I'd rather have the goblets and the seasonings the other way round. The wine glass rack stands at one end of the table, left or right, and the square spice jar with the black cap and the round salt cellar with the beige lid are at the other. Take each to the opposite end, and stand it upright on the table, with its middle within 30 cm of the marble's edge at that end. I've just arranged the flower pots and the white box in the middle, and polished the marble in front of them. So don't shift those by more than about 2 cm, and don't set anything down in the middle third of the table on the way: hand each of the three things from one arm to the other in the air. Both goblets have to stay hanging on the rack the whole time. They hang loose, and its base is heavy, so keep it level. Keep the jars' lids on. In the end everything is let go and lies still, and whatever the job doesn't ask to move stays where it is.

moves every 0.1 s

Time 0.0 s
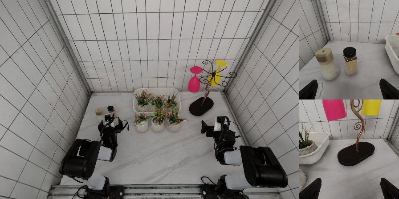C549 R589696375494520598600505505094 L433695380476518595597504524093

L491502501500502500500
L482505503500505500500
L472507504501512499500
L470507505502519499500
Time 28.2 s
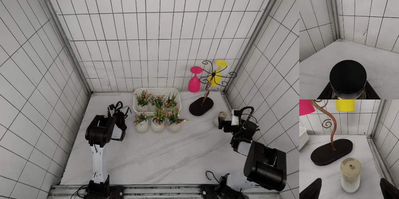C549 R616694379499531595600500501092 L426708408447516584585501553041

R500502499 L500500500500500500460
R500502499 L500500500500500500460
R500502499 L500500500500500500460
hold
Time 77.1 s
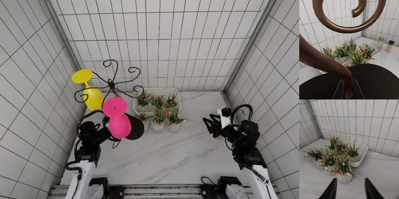C549 R569655355451520585587507548043 L463659355568515571572503430011

R542495521502515493500 L467508513493493498490
R529496514502510494500 L467509516494492498490
R515495507503505495500 L467508517496492498490
R505493503504501496500 L473505515498494498490
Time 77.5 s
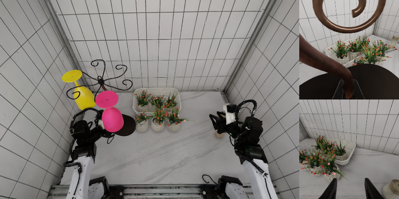C549 R578656360462524589592505538043 L451663361558518579581500441011

R503492501504500496500 L473507517499494498490
R503492501504500497500 L473510518499493498490
R502492501504500497500 L475512517499494498490
R501493501503500497500 L474518518498492498490
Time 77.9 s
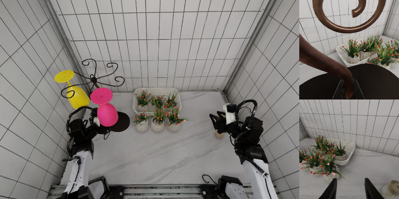C549 R578656360462524589592503538043 L442665367550517585586501449011

R501494501503500498500 L473523519498490498490
R501496501 L475525518497490497490
L474531518496489497490
L473535519496488496490
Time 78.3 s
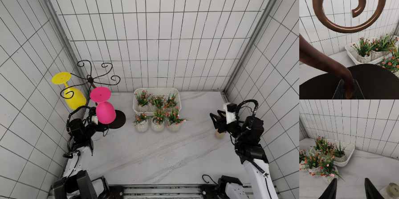C549 R578654360462522590592501539043 L434670374542516589590503457011

L476531516496489496490
L476533517496487496490
R501502500 L476533518497486496490
R500502499 L476534519499486497490
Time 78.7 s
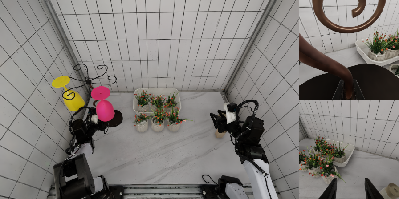C549 R578654360462521590592500539043 L427679381530518594595502469011

R500502499 L477538519499486497490
R500502499 L479537518499486497490
R500503500 L482532516500487497490
R500503500 L488521512501490498490
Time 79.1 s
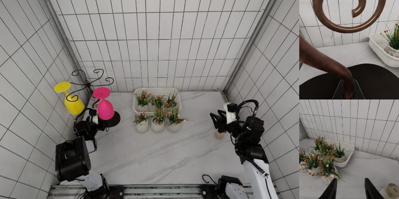C549 R579654360462521590592500539043 L420692387518521596598500482011

R500503500 L492517507502494498490
R500503500 L494514504502496499490
R500503500 L496514503502498498490
R500503500 L498515502
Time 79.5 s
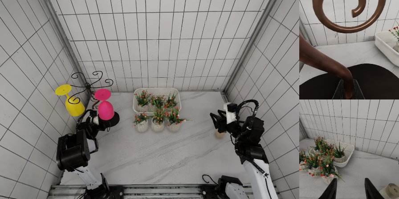C549 R579654360462521590592500539043 L418697389514519597599501486011

R500503500 L499514501
R500502500 L499512500
L499510500
L500510500
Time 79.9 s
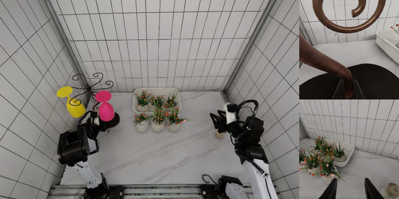C549 R579654360462522590592500539043 L417700390514519597599501486011

L500511500
L500510500
L501507500
L501504499
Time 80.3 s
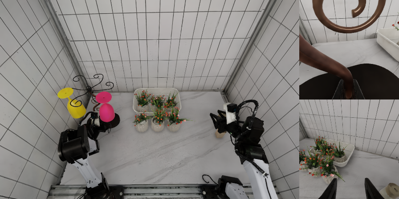C549 R579654360462522590592500539043 L417702390513519597599501486011

L501502499
L501503499
L501504499
L501504499
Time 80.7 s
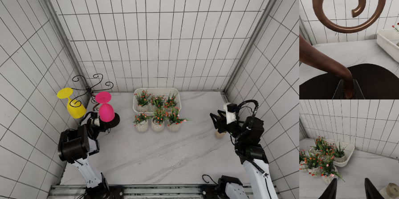C549 R579654360462522590592500539043 L417702390513518597599501486011

L501504499
L501503499
L501502499
hold
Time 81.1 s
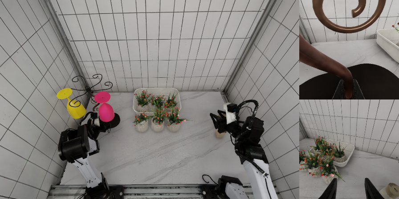C549 R579654360462522590592500539043 L417702390514518597599499486011

hold
hold
hold
hold
L500504499
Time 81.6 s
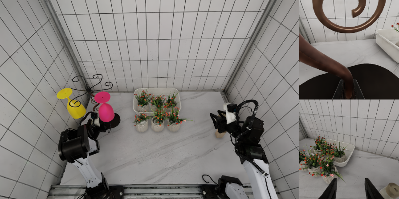C549 R579654360462522590592500539043 L417703390514518597599499486011

L500509499
L500516499
L500520499
L500515499
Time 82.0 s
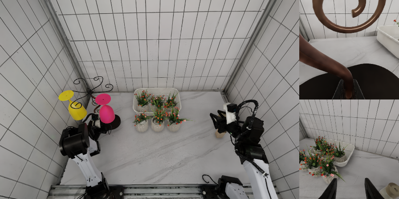C549 R579654360462522590592500539043 L417707390514519597599498486011

L500510499
L500505500503499502490
L500504500503499502490
L500504500503499502490
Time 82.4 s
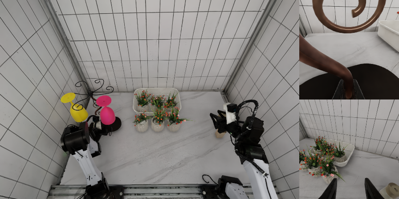C549 R579654360462522590592500539043 L418713389515522597599497486011

L499500501504499502490
L499501501504499502490
L500504501503499502490
L500503500503499502490
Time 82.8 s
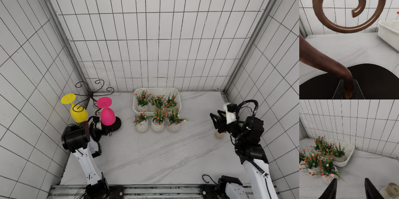C549 R579654360462522590592500539043 L417714390514519597599498486011

L500503500
L500502499
L500502499
L500502498
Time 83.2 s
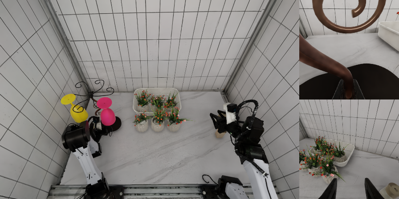C549 R579654360462522590592500539043 L417714390514518597599498486011

L500502498
L500502498
L500502498
L500501498
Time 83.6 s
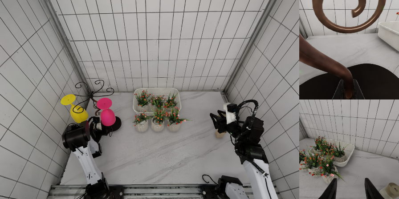C549 R579654360462522590592501539043 L417714390514518597599499486011

L499501498
L499501498
L499501498
L499501498
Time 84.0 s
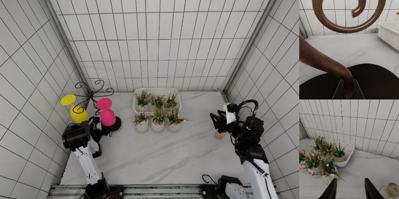C549 R579654360462522590592501539043 L417714390514517597599499486011

L499501498
hold
hold
hold
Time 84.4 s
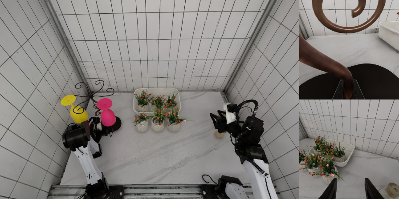C549 R579654360462522590592501539043 L417714390513517598599499487011

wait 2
L500500500499500500534
L500499500499500500534
L501500500499501499526
L502503499497501497500
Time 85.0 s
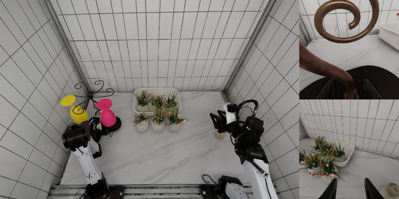C549 R579654360462522590592501539043 L417712390512515598599503487043

L502501490496501496500
L501498480496501495500
L498492468496501495500
L496486463497501496500
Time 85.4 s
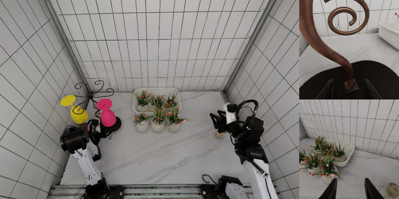C549 R579654360462522590592501539043 L415711383510516598599503489044

L498484464498503496500
L503492475497504496500
L505499479496505494500
L506505480494505493500
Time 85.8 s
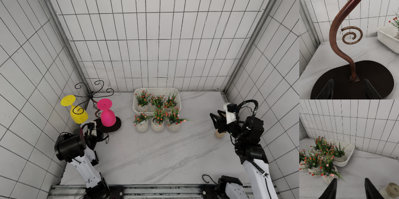C549 R579654360462522590592501539043 L414704375509513599599506490044

L505505478493504493500
L505504481493504493500
L506508484492504492500
L507516486490504490500
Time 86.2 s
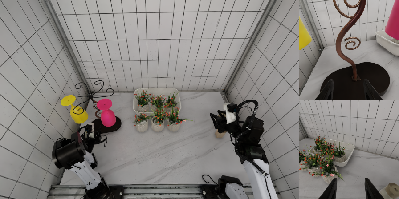C549 R579654360462522590592501539043 L413698371509508599599510490044

L507522487488504488500
L507523487487504488500
L506522487488503488500
L507523487487503488500
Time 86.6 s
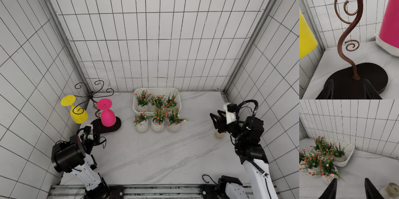C549 R579654360462522590592501539043 L412696368509506599599512490044

L507528490485503487500
L507529493485503487500
L507532494484503486500
L507535495483503484500
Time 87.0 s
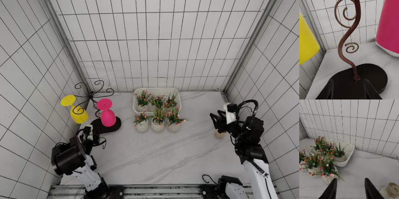C549 R579654360462522590592501539043 L413694367509505599598514490044

L507535495483503484500
L506535495484503484500
L506534495484502485500
L505533496485502486500
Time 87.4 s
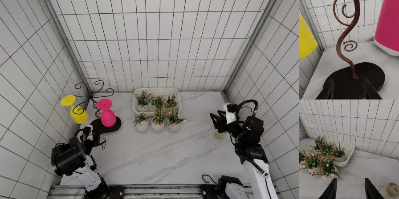C549 R579654360462522590592501539043 L413695367511507599599511488044

L504531496486501487500
L503528496487501489500
L503525497489500491500
L502521497490500493500
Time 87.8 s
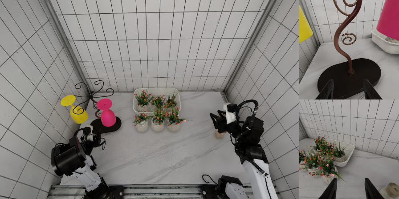C549 R579654360462522590592501539043 L414699366513512598599504487044

L502517498492500495500
L502513498494500496500
L501508499497500498500
L500504500
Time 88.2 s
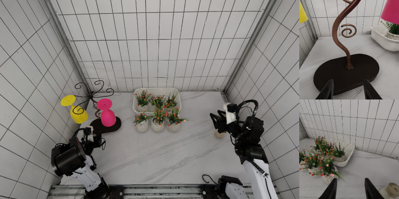C549 R579654360462522590592501539043 L414702366514517598599499486044

hold
hold
hold
hold
hold
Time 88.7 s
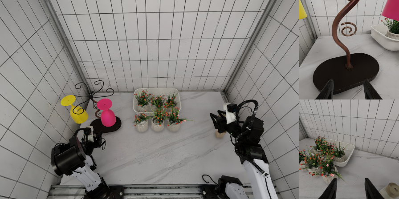C549 R579654360462522590592501539043 L414703366514517598599499486044

hold
L500498500
L500497500
L500498500
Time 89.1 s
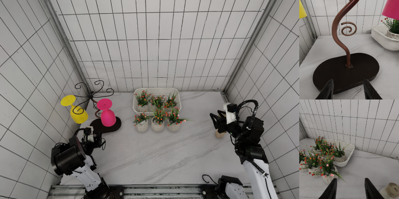C549 R579654360462522590592501539043 L414703366514517598599499486044

hold
hold
hold
hold
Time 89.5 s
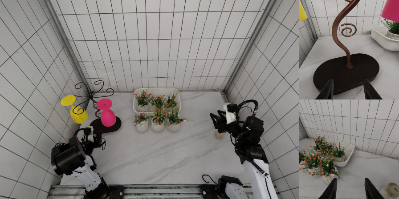C549 R579654360462522590592501539043 L414703366514517598599499486044

done
